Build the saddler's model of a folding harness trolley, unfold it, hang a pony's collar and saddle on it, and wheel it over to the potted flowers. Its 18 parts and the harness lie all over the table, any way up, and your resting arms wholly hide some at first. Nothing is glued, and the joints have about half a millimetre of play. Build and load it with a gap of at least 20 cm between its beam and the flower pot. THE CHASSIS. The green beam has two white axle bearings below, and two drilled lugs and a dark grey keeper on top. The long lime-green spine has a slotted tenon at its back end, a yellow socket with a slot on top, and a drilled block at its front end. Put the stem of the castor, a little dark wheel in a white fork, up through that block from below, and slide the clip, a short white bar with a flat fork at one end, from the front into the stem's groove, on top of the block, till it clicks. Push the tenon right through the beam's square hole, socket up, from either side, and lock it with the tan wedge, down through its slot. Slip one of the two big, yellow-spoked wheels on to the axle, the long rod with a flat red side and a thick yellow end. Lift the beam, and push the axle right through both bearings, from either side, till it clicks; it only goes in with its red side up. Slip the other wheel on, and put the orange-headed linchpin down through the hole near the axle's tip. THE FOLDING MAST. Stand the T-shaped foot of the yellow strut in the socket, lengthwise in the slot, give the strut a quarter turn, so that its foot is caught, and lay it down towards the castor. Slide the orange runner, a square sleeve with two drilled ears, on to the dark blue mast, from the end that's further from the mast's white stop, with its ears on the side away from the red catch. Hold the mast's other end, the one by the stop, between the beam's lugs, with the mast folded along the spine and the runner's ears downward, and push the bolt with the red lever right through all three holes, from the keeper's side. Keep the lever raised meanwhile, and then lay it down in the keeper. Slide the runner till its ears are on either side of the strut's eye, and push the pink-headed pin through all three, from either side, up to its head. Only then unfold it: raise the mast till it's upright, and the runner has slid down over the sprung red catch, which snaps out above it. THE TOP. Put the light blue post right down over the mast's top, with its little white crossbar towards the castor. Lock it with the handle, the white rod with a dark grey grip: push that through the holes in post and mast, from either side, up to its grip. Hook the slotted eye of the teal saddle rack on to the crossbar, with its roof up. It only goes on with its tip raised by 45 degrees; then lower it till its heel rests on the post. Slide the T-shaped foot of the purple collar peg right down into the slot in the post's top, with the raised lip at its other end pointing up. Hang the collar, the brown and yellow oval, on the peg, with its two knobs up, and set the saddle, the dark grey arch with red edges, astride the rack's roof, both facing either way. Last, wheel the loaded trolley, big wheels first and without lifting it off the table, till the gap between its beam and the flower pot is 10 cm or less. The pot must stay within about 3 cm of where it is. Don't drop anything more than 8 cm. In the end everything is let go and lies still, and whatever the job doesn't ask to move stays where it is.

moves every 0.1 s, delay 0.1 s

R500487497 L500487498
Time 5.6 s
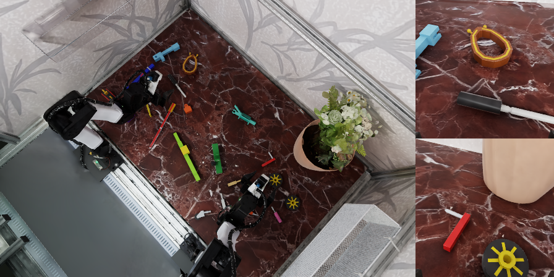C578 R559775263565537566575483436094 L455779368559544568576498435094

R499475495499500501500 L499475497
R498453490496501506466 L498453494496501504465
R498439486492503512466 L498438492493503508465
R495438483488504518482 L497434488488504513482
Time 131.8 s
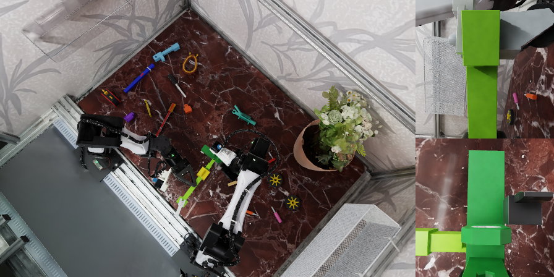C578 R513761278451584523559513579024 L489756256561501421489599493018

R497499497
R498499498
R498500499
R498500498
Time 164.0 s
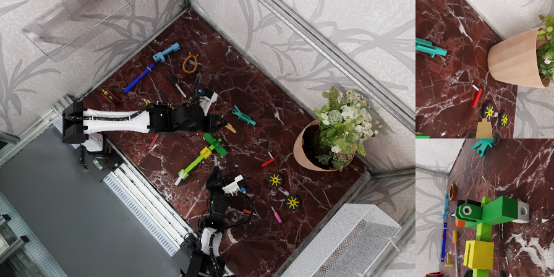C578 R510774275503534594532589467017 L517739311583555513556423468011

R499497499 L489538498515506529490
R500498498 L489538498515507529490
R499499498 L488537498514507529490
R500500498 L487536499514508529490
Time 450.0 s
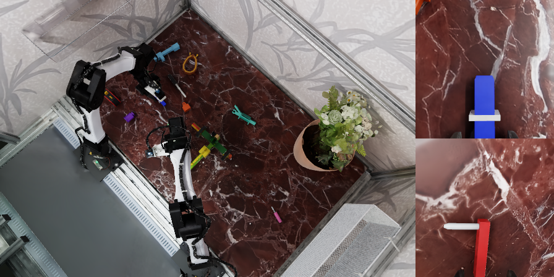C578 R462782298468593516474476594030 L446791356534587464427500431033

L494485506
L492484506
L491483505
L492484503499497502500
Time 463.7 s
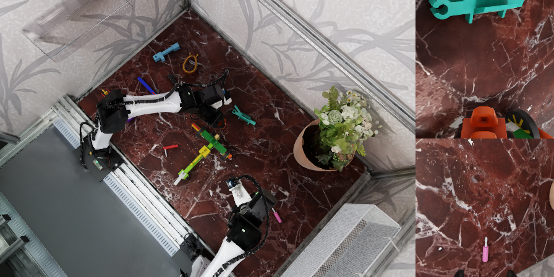C578 R539743244523592533581464547030 L516774318552582477559446440029

R502495500502502498500 L547489484511517480490
R502496500 L544489487510515482490
R501498501 L545493483510516482490
L547493479510517481490
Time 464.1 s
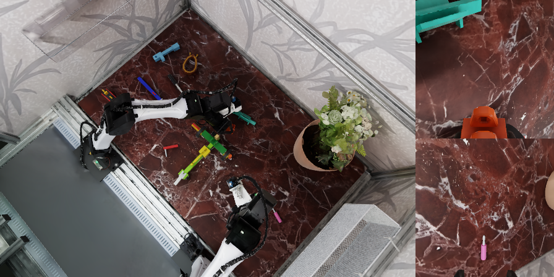C578 R539742244525591534581461544030 L524776313557578476544445429029

L543491483509515481490
L544493480510516481490
L546493479511516480490
L544491482510514480490
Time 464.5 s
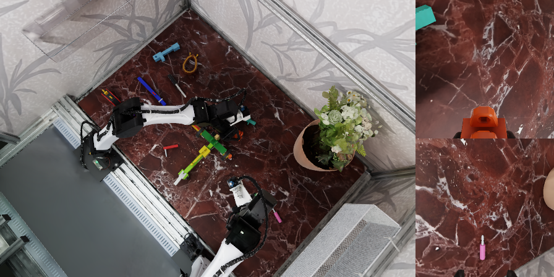C578 R539742244525591534581461544030 L533779307561575473529447420029

L545494479510515480490
L546495477511516479490
L543493482510514480490
L541495480510515480490
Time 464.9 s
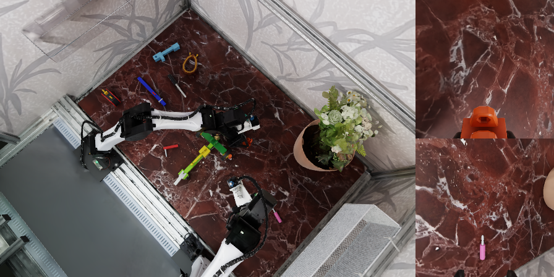C578 R539742244525591534581461544030 L543782300565570470513451414029

L538495480510515480490
L539493481509514479490
L535494483509514480490
L530493485508513481490
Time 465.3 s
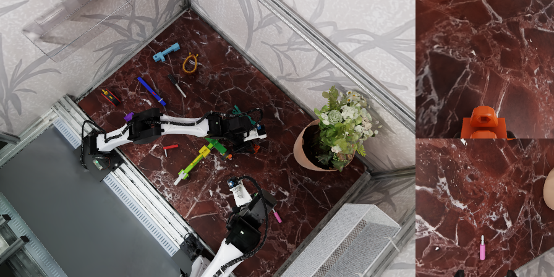C578 R539742244525591534581461544030 L550786295568566467498457410029

L528491488507511482490
L523488491506509484490
L521488493505508485490
L518489493504507486490
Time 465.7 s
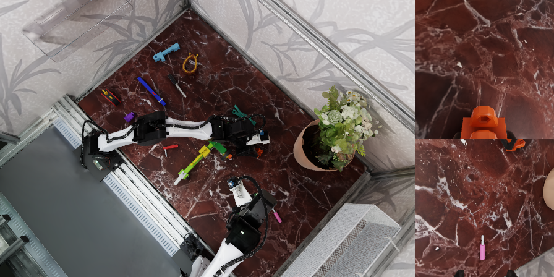C578 R539742244525591534581461544030 L554789292570563465488462408029

L517489494503506487490
L515491495503505489490
L514494495502504490490
L513497495502504491490
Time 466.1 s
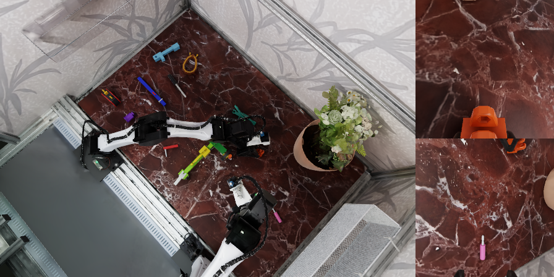C578 R539742244525591534581461544030 L555789292571561465485464408029

L513497495501504491490
L512497496501503492490
L511497496501503493490
L510497496501503493490
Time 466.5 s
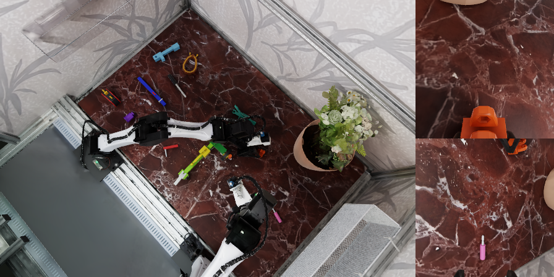C578 R539742244525591534581461544030 L556789291572559464483465408029

L509497496501503494490
L509497496501503494490
L508497496501503495490
L505497497501502496490
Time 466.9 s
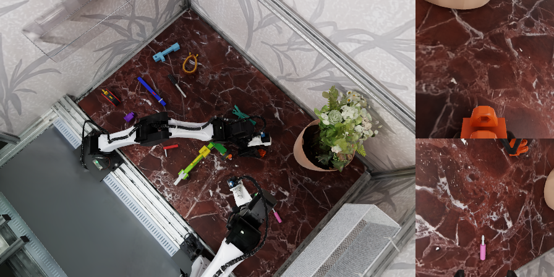C578 R539742244525591534581461544030 L557789291573557463481466408029

L503497498
L501497499
L501497500
L501497501
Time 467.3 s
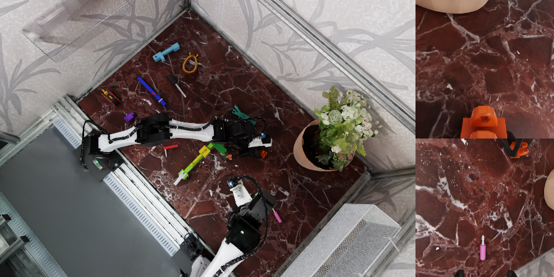C578 R539742244525591534581461544030 L558789290574556463479467408029

L501498501
L501498501
L500498501
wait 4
L500500501
L500501500
L500501500500500500521
L500501500500500500521
L500501501500500500519
L499502500
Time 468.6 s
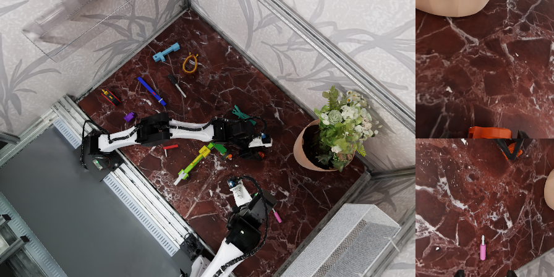C578 R539742244525591534581461544030 L558789290575555463478467408048

L499502500
L499502500
L499502500
L499502500
L493498505
L487494510500499501500
L483488510
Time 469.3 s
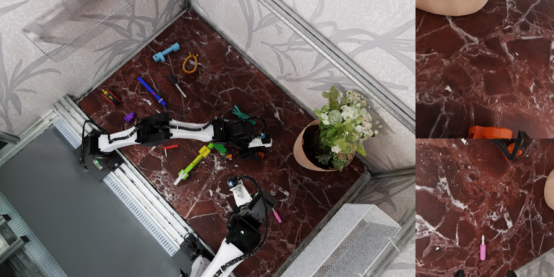C578 R539742244525591534581461544030 L558789290575555462478467408049

L480481512
L483475515499495504500
L487469518498492506500
R500496502501503502500 L489466521496487509500
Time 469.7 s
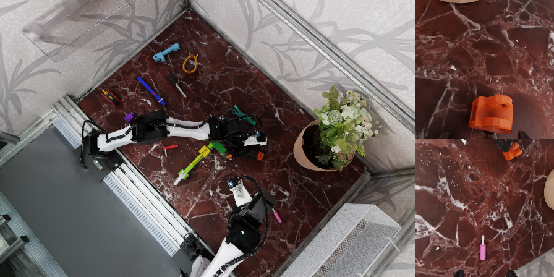C578 R539742244525591534581461544030 L553789292573557462479466408049

R500493503501506504500 L490465525495482512500
R503497513502511508516 L488467529494478514500
R507500522504516510516 L487468532494476514500
R509509531505518511509 L484470532494476514500
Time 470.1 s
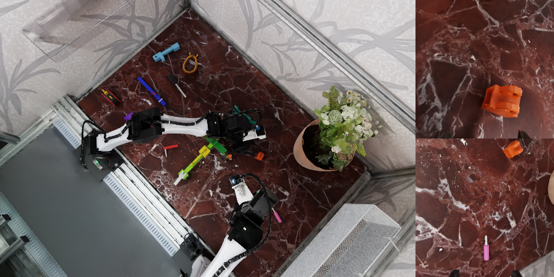C578 R540743245523592531585465539041 L549786297570564469496460408049

R510515536505519511500 L483470531495477513500
R509511534506516508500 L486472526496480510500
R511510536507516507500 L485472525497481509489
R512511537507516506500 L484473524497481508489
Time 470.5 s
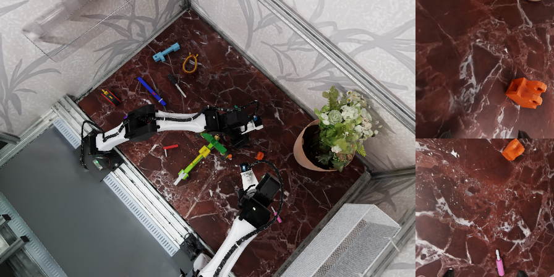C578 R543751253517595527594476525045 L545784304566572478518457412047

R513512539507516506500 L484472524498481508493
R513516540506516506500 L483471526498480507500
R514517541506516506500 L481472526498480508500
R514516541506516506500 L480473526498480508500
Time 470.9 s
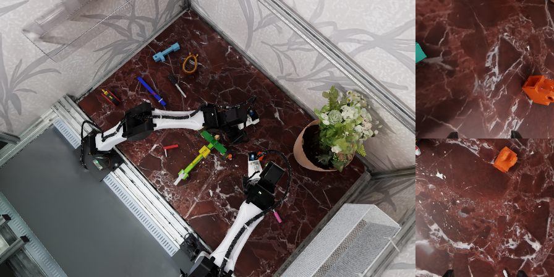C578 R547759262514596525598483511045 L540783308561578484534456417038

R514518541506516506500 L478474526499480508500
R513519540506516506500 L477474526499480508500
R512519539506516506500 L477474526500480507500
R512520540505517507500 L473475527500478508500
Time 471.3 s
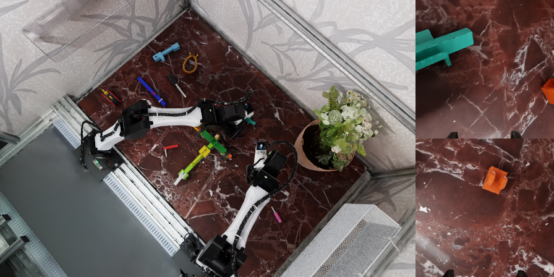C578 R551768272511596524599490496045 L535782314555583491551459424038

R512521540504517507500 L470476529500477509500
R509515533504515506500 L472478525500480508500
R506512525504513505500 L467481526501478509500
R503508519503512505500 L462483527501476510500
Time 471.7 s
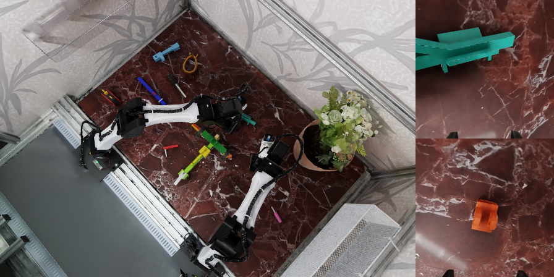C578 R555777281508597523598497481045 L529780320549587499566462435038

R503502517503509503500 L456484529501473512500
R502499514503506502500 L452485531501472513500
R500496510503503501500 L449486532502471513500
R499495509503502500500 L445488531503470514500
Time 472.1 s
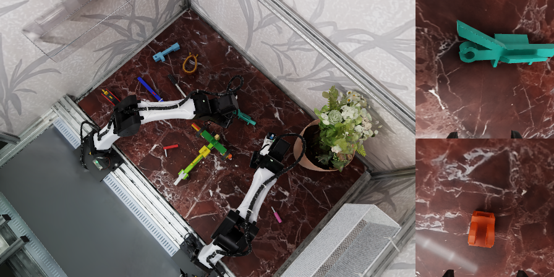C578 R556780283506597523596500473045 L521779326540591508581468451038

R499495509 L443489529504470514500
R500495508 L443488528505470513500
R500495507 L441488527506471513500
R501496505 L440487528507471513500
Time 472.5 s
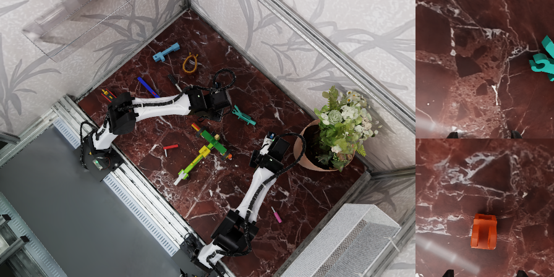C578 R555779284507597524596501471045 L508779333526595517594479472038

R500499503 L440486527508471513500
L439486526509470513500
L437487525510471513500
L436487524511471513500
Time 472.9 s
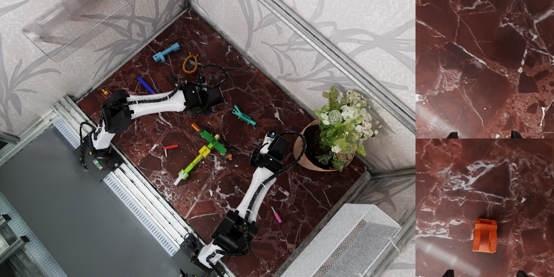C578 R555778285507596526596501471045 L495779340511596526599489496038

L435486523512471513500
L436485523513472513500
L435486521514472513500
L435486521515473513500
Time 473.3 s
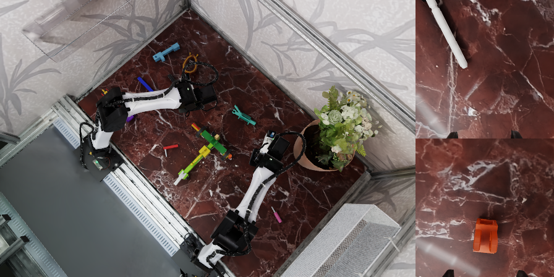C578 R555778285507596525596501471045 L481780346495594533598498520038

L435486519516474513500
L436485518517474513500
L438485516519475513500
L442485514519478512500
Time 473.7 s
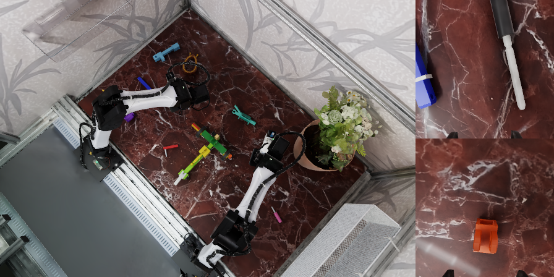C578 R555778285507596525596501471045 L467781350478589540590503543038

L452484511516483511500
L458483509515485510500
L463482509515486509500
L463484507514487510500
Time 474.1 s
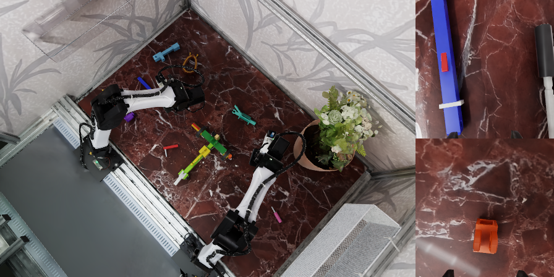C578 R555778285507596525596501471045 L458783353467583545582502557038

L464485506512489510500
L468487505510492510500
L470489504508494510500
L473490504507495510500
